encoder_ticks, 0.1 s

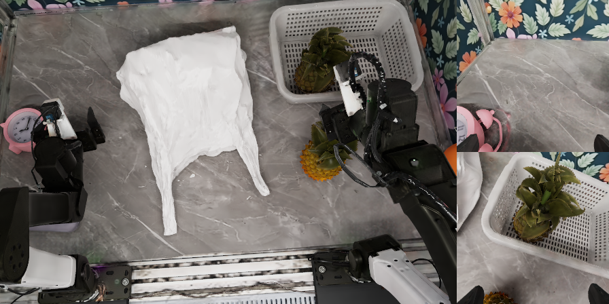R joints 10 56 50 -33 5 -14, 309 -264 230, 76 5 -64, 27 -93 25, 87. L joints 1 93 15 62 -9 -1, 373 336 99, 94 17 -29, 17 -98 -5, 95. Camera -1 -17 894, 31 -1 -95, -6 -100 -1
2163,2684,2612,1676,2101,1884,87,2061,3108,2217,2755,1940,2036,95

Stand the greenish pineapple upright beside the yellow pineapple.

2133,2748,2644,1751,2056,1934,80,2061,3108,2217,2755,1940,2036,95
